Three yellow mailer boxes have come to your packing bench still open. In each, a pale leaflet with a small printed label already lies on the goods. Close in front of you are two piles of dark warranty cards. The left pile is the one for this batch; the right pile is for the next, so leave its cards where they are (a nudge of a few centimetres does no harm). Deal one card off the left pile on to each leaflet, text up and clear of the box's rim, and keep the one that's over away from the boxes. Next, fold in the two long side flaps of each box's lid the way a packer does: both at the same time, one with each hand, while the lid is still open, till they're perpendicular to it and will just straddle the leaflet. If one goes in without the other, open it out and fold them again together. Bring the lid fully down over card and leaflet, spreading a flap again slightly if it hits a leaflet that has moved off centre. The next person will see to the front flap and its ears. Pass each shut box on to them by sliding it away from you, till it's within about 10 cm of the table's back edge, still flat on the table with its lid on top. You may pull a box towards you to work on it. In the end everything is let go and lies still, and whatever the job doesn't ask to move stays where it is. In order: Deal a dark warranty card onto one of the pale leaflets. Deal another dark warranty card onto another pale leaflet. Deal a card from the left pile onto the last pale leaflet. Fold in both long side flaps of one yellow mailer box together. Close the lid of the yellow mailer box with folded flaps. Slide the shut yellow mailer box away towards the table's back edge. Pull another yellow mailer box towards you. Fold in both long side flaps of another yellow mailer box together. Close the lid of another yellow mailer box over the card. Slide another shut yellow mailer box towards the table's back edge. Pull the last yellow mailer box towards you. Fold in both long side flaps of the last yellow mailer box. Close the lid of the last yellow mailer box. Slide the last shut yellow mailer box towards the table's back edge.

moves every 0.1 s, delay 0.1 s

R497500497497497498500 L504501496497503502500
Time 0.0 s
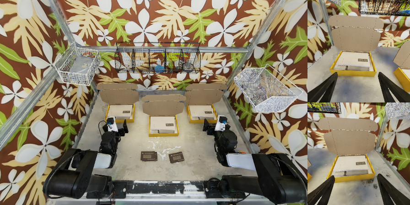C550 R599668354510518598599497490092 L446670353496516599600495505092

R494501495494494496500 L508502493494506505500
R490501490490490492500 L514504487489510509500
R487504488485487490500 L518508483485513512500
R485509487481484488500 L522516480480516514500
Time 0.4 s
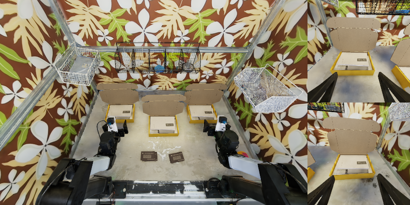C550 R597666351505521598600492497092 L448667351500519598600500500092

R484513486479483487500 L523522479477517515500
R483519484477482486500 L524526477475518516500
R482521482475482486500 L524527475475518516500
R482518481476482486500 L523526474475518516500
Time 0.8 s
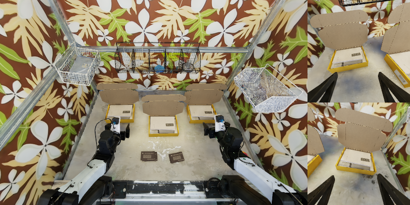C550 R592667348493540591596479517092 L456669345513538592597513481092

R483514480477482487500 L522524473475518516500
R483513479478482487500 L521522472476518516500
R483513478478481487500 L521520471477518516500
R481511477478481487500 L520519470478518516500
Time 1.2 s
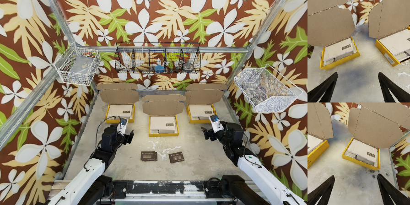C550 R588669343486558580589472536092 L463673339521558579590521461092

R480510476479481487500 L519517470479518516500
R481511476479481487495 L518517470479517515495
R483511475479481487495 L517517470479517515495
R485510475478482487495 L515516470479516516494
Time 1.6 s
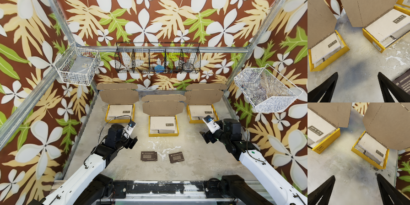C550 R583670338481574565577470556087 L470677332525574563577524441087

R485508475479482487500 L514515470480516516500
R487507475479482487495 L513514470480516516495
R489507474480483486500 L512514470481516516500
R490507474480483486495 L511514470481515516494
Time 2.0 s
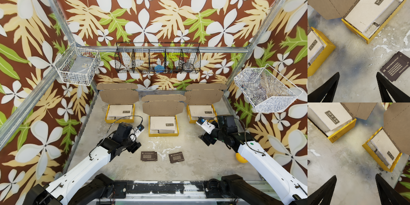C550 R578671333480586547562474574082 L477680325524587544562521425082

R490506473480483486500 L510514470481515516495
R491505474479484485494 L509513470481515516493
R491504473479484485500 L509512470481515517495
R492504473480484485494 L509511470481516517494
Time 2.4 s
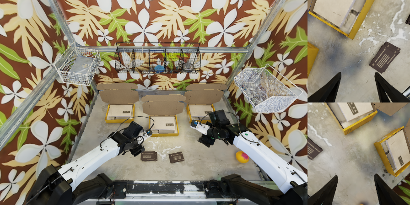C550 R572672329485595528545481587075 L483684318517595525546514412073

R494504472480484485500 L508510469481516517500
R496503473481485486494 L506511471482514515494
R497502476483487488500 L503511473484512514500
R499501478485489490500 L501510476486510512500
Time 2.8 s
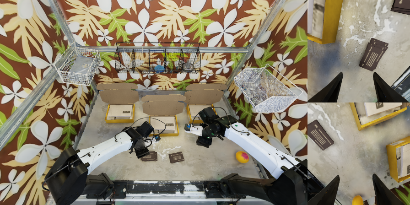C550 R569673325492599514531489594068 L488687313508599511533508406067

R502500482488492492500 L498505480489507509500
R503499485491494494500 L497504485492505506500
R503499487493496495500 L496505487494503505500
R502499488494496495500 L497507488494502504500
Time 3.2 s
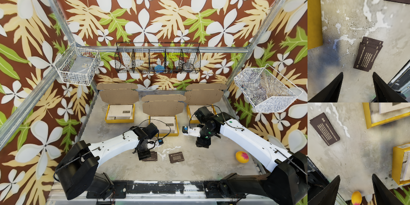C550 R569673322496600507526494597068 L489690311503600505528504404067

R501499490494496495500 L498508489494502504500
R501499491494496496500 L499509490495502504500
R501498491494497496500 L500509490495502503500
R502498491494497496500 L499507491496501503500
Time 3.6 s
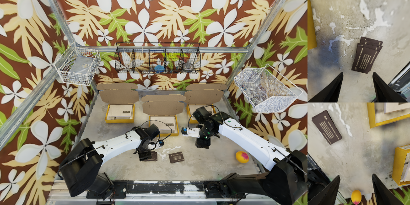C550 R568674321498600505523496597068 L490692310502600503526503403067

R502498491495498497500 L497504492496501502500
R502498492495498497500 L496503491496500503500
R503499492495498497500 L495502491496500503500
R502499492496498497500 L494502490496500503500
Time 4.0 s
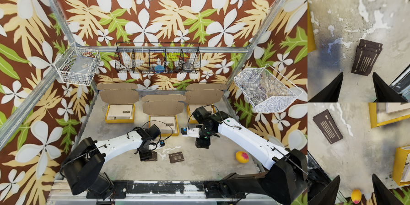C550 R568673321499600503522497597068 L491693310502600504525503403067

R502499493497499498500 L494502491496500503500
R502499495498499499500 L494502491496500503500
R502499497 L494502492496500503500
L495501493497500502500
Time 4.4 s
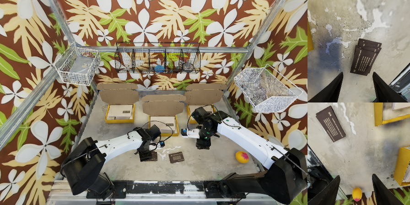C550 R569673319501600500521500598068 L490693309500600501525501403067

L497501496
L498500498
hold
hold
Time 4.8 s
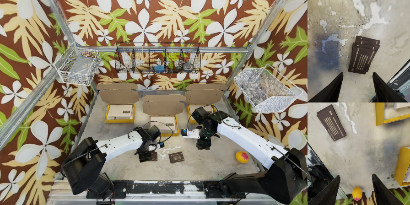C550 R569673319501600500521500598068 L489693308500600500525500403067

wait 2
L500500500500495500500
L501500500501491499500
L501500500501484499500
L501499500502480499500
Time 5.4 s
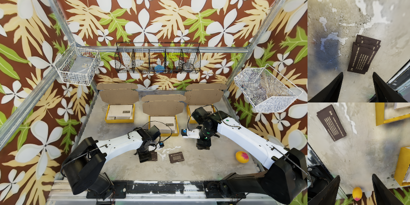C550 R569673319501600500521500598068 L489694307499600499534500406067

L503498502503476498506
L503497503503474498506
L503496504504473497506
L504495505505473497500
